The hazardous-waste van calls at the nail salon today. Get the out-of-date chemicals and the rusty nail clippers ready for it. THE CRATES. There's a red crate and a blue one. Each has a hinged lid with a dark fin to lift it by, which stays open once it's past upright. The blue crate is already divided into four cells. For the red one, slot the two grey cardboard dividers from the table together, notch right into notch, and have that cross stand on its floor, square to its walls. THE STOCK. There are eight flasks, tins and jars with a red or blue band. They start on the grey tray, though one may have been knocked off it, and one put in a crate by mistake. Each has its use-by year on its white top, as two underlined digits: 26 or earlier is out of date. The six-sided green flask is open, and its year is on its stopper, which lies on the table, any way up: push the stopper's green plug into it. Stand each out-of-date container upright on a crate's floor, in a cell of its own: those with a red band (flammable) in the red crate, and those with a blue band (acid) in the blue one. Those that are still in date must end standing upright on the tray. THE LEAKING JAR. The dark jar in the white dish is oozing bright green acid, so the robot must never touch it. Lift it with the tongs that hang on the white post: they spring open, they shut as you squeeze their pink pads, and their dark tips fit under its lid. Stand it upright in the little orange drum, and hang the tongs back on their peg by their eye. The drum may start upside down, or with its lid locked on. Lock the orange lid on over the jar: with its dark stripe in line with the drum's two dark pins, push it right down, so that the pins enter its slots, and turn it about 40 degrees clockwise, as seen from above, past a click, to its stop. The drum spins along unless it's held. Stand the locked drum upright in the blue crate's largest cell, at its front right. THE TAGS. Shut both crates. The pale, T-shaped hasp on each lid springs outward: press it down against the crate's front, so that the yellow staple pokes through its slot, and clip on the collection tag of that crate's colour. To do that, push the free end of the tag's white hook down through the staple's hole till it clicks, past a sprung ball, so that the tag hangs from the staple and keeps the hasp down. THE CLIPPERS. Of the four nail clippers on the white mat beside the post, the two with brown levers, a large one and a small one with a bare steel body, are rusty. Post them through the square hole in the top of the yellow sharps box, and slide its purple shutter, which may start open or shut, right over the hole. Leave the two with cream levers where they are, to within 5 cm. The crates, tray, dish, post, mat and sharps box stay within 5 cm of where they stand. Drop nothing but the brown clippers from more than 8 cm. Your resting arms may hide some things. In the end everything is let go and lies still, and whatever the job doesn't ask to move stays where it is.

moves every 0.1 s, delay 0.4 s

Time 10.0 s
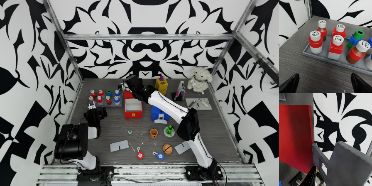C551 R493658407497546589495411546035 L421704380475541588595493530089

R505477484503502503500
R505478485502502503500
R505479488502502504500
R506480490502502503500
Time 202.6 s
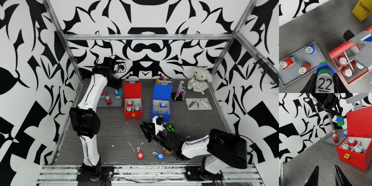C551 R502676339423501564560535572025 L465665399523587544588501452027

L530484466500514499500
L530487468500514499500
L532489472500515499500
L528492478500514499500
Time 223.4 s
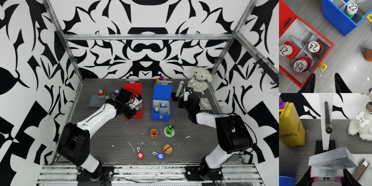C551 R577693400498547588600500502043 L489691365537586536566502425032

hold
hold
hold
hold
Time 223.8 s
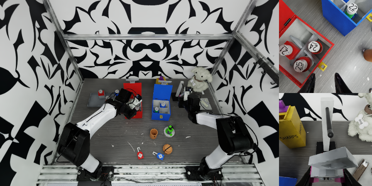C551 R577692400498547588600500502043 L489691365537586536566502425032

hold
R500495486500497500500
R500491472500493500500
R499489463500490500500
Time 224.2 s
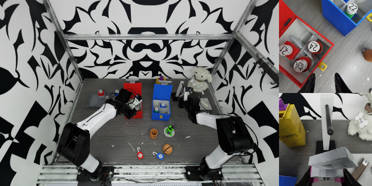C551 R577693400499547588600500502043 L489691365537586536566502425032

R493489461500487499500
R489493461499486499500
R486499460497485498500
R482500459496486498500
R478499459496487498500
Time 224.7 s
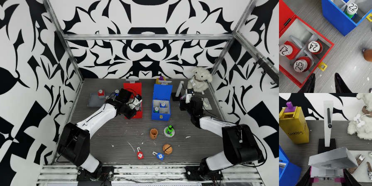C551 R576688392494545589600501506043 L489691365537586536566502425032

R477500460495488498500
R475501459495488498500
R477503459494489498500
R478505458494489497500
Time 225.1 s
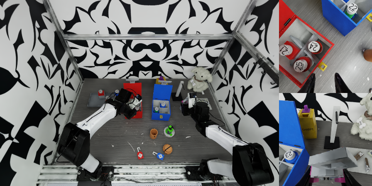C551 R574682380485543589599501516043 L489691365537586536566502425032

R477506459494490497500
R476508460493490497500
R477509463493490496500
R488513476493495497500
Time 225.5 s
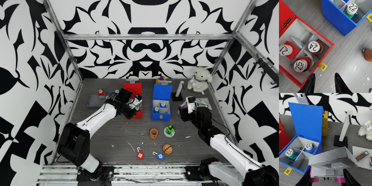C551 R566676368475541587596501528043 L489691365537586536566502425032

R489514480493495497500
R488514483494495497500
R485512482495494497500
R486509484497495498500
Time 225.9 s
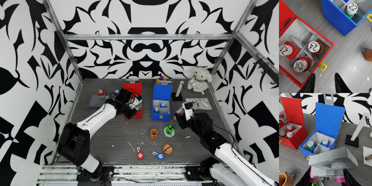C551 R557673355463542583591500540043 L489691365537586536566502425032

R490509488497497498500
R494509492497498498500
R497513496497499498514
R500515499497500498512
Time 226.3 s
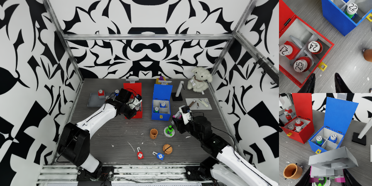C551 R552674349458545579588500547043 L489691365537586536566502425032

R500517499498500498507
R499516500
R498514501
R497508502
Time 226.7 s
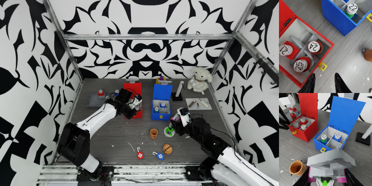C551 R550675347456546577587500549052 L489691365537586536566502425032

R497503503
R497500503
R497500503
R497501503
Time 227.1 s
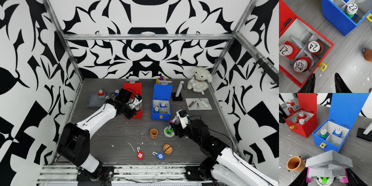C551 R551680346457549576587499549056 L489691365537586536566502425032

R497501503
R498501502
hold
hold
